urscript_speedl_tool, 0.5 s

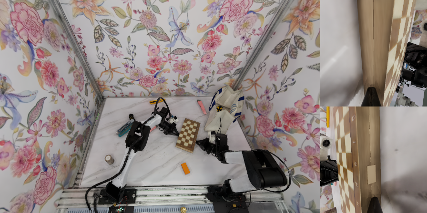R 267 878 400, -57 57 59, 54 80 -26, 0. L 134 878 459, 79 52 -33, 48 -86 -19, 0. Camera 899, 1 77 63, 100 -1 0

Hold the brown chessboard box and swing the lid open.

speedl(in_tool([0.005, -0.025, -0.019, -0.01, 0.00, 0.01]), a=5) # right
rq_move(215) # right
speedl(in_tool([0.001, -0.002, 0.002, 0.00, 0.00, -0.01]), a=5) # left
rq_move(255) # left
